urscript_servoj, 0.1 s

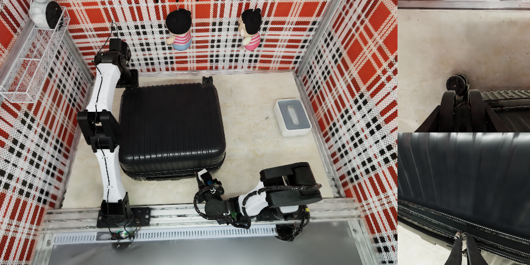R joints 95 99 21 57 66 19, 128 12 105, 88 44 -16, 45 -89 0, 8. L joints -2 129 133 -71 -2 -2, 524 293 185, 40 3 -92, 2 -100 -2, 44. Camera -166 17 930, 50 -1 -86, -4 -100 -1
servoj([1.6629, 1.7311, 0.3650, 0.9887, 1.1572, 0.3315]) # right
rq_move(233) # right
servoj([-0.0305, 2.2526, 2.3277, -1.2312, -0.0321, -0.0385]) # left
rq_move(131) # left

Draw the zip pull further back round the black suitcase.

servoj([1.6700, 1.6799, 0.3323, 0.8596, 1.2675, 0.4064]) # right
rq_move(255) # right
servoj([-0.0364, 2.2539, 2.3302, -1.2330, -0.0341, -0.0430]) # left
rq_move(253) # left
